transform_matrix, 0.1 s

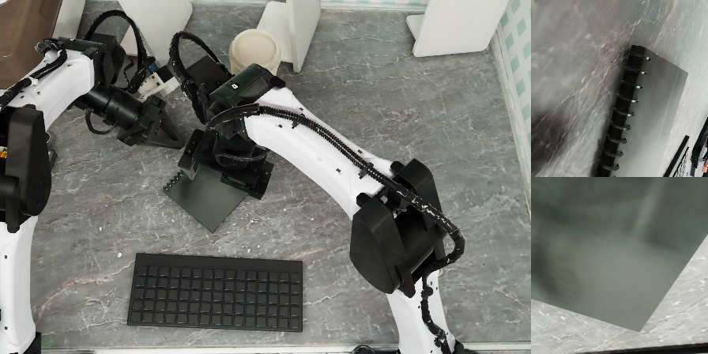R 297 15 90, -14 18 -97, -35 -93 -12, 92. L 397 99 41, -24 -78 -58, -15 -56 81, 0. Camera -1 -1 851, 38 -7 -92, -1 -100 7
right matrix: 0.927 -0.348 -0.139 0.297 -0.322 -0.930 0.179 0.015 -0.192 -0.121 -0.974 0.090; gripper: 0.092
left matrix: 0.958 -0.155 -0.240 0.397 -0.286 -0.563 -0.776 0.099 -0.015 0.812 -0.583 0.041; gripper: 0.000

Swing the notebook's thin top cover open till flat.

right matrix: 0.927 -0.348 -0.139 0.297 -0.322 -0.930 0.178 0.015 -0.192 -0.121 -0.974 0.090
left matrix: 0.959 -0.155 -0.239 0.396 -0.284 -0.566 -0.774 0.099 -0.016 0.810 -0.586 0.041
